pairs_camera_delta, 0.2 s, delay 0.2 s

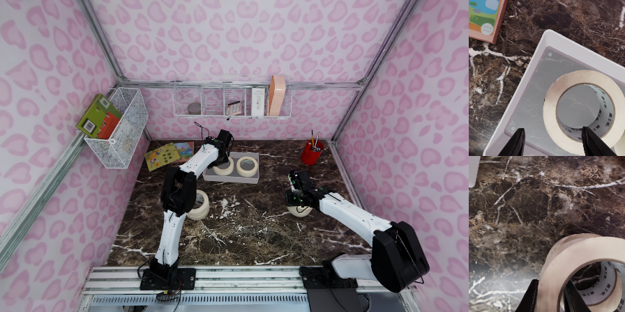R 258 188 878, -4 21 98, 100 -7 6, 24. L -98 31 1003, -17 25 95, 91 -33 25, 57. Camera 880, 0 -64 -77

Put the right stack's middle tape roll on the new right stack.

R: position x=+4 y=-5 z=+0 rotation rx=+3.1 ry=-0.1 rz=-0.2 grip=-24 | L: position x=+0 y=+5 z=+8 rotation rx=-0.5 ry=-2.2 rz=+0.5 grip=+1
